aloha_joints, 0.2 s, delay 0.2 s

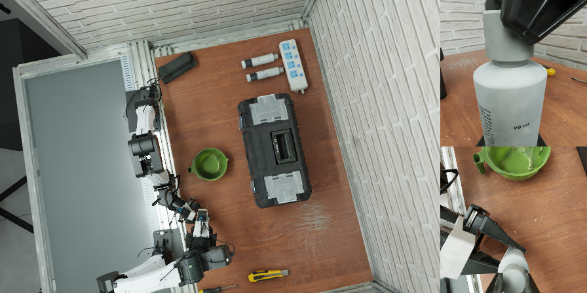R joints 9 61 55 -71 -31 -67, 178 -186 170, 10 55 -83, 98 -18 0, 20. L joints -84 135 56 78 -49 1, 177 -176 74, 82 -57 -1, -57 -82 -1, 34. Camera 260 -65 1332, 1 13 -99, 99 -12 -1
[-1.471, 2.348, 0.981, 1.365, -0.854, 0.012, 0.36, 0.166, 1.066, 0.967, -1.234, -0.549, -1.161, 0.21]

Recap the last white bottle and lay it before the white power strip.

[-1.469, 2.343, 0.975, 1.368, -0.845, 0.014, 0.00, 0.171, 1.067, 0.955, -1.231, -0.533, -1.153, 0.00]
